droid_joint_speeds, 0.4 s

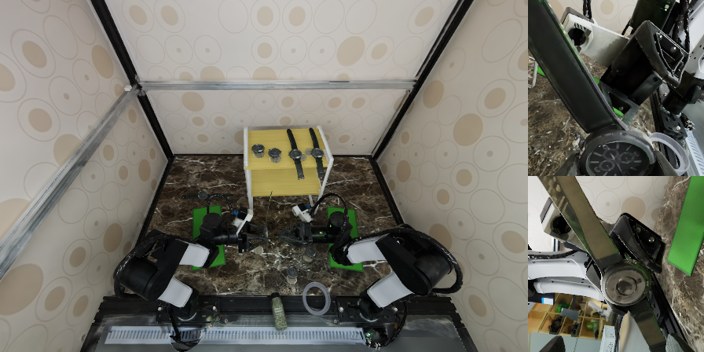R joints 32 90 19 69 -60 75, 197 -17 173, -2 100 -2, 22 -2 -98, 68. L joints -24 86 14 64 62 -15, 206 49 158, 7 -100 -6, -92 -9 38, 47. Camera -119 53 876, 64 0 -77, 0 -100 1

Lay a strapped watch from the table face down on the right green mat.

[0.04, 0.03, 0.03, -0.01, 0.04, 0.00, 0.29, 0.00, 0.07, 0.02, 0.10, 0.02, 0.00, 0.56]
